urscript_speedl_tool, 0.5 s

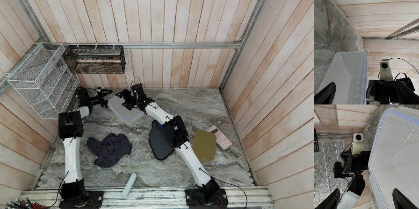R -239 764 658, -84 37 39, 33 93 -16, 77. L -314 808 723, 93 5 36, 4 -100 4, 94. Camera 890, 0 78 63, 100 0 0

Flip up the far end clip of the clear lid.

speedl(in_tool([0.000, 0.000, 0.000, 0.00, 0.00, 0.00]), a=5) # right
rq_move(48) # right
speedl(in_tool([-0.002, 0.000, 0.003, 0.00, -0.02, -0.01]), a=5) # left
rq_move(3) # left
